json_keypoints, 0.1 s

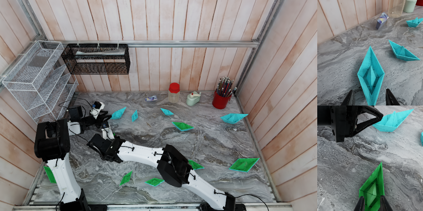R 324 223 86, 73 22 -65, 30 -96 0, 22. L 497 274 73, 63 -70 -35, -74 -67 -1, 35. Camera -141 -28 901, 65 0 -76, -1 -100 -1
{"right": {"points": [236.7, 195.9, 163.3, 317.9, 242.8, 85.6, 330.2, 202.9, 85.6]}, "left": {"points": [421.6, 357.4, 114.1, 476.4, 255.3, 72.3, 517.7, 292.4, 72.7]}}

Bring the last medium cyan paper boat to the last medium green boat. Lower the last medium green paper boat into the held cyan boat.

{"right": {"points": [242.6, 198.0, 143.7, 323.7, 246.3, 66.6, 336.3, 205.5, 66.2]}, "left": {"points": [423.7, 352.7, 98.7, 478.2, 250.3, 56.9, 520.0, 287.8, 57.3]}}
